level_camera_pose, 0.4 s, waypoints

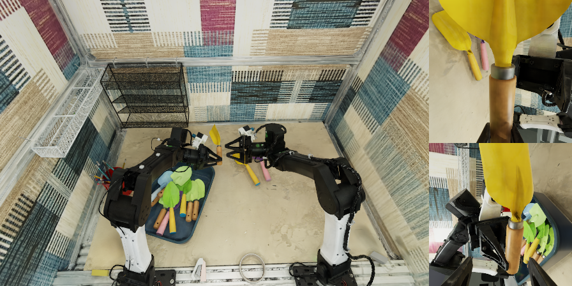R 51 689 535, -99 12 6, 13 99 7, 63. L 4 711 503, 93 35 6, 35 -93 -6, 21. Camera 876, -1 77 64, 100 1 0
R513672384401512506513599507063 L501678376593535506535407494021

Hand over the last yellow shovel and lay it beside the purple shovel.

R508671386401510508511599513064 L503673376596527503527405486000
